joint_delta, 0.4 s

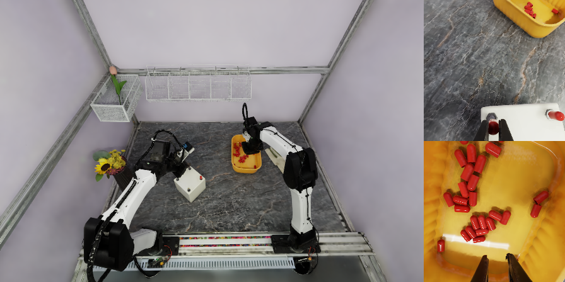R joints 20 123 107 -64 1 7, 434 -154 76, 16 4 -99, 21 -98 0, 21. L joints -11 71 54 -34 24 28, 310 172 168, 47 -51 -72, -74 -67 0, 8. Camera -124 60 877, 63 -1 -78, -2 -100 0

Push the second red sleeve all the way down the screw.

R488575593485536697501 L500508490518494495495
